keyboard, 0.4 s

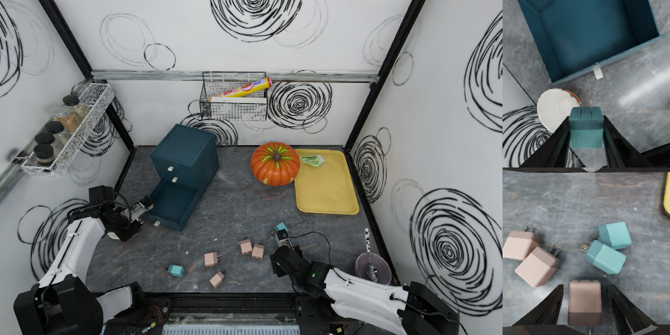R 113 859 299, -25 75 62, 94 3 34, 65. L -413 773 366, 3 93 35, 75 22 -63, 40. Camera 887, 1 77 64, 100 -1 0

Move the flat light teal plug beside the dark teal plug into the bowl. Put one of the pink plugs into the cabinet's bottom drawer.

R> d1 f7 k2 l3 L> a34 r5 w15 q4 j1 x40
